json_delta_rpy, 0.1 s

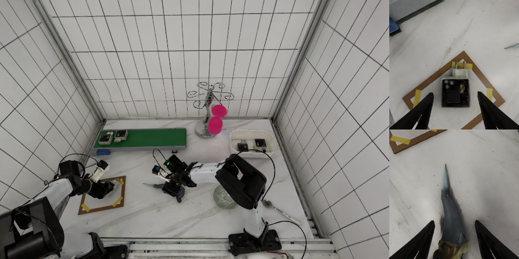R 272 43 31, 22 51 -83, 91 -40 -1, 71. L 283 341 55, 42 -26 -87, -52 -86 1, 78. Camera -135 -68 860, 67 -4 -74, -9 -100 -2

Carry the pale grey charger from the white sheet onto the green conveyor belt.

{"right": {"position": {"x": -1.0, "y": -1.7, "z": 15.0}, "rotation": {"roll": -0.2, "pitch": 0.2, "yaw": 0.0}, "grip": 0.77}, "left": {"position": {"x": 0.8, "y": 0.1, "z": -6.7}, "rotation": {"roll": 0.0, "pitch": -0.1, "yaw": 0.0}}}
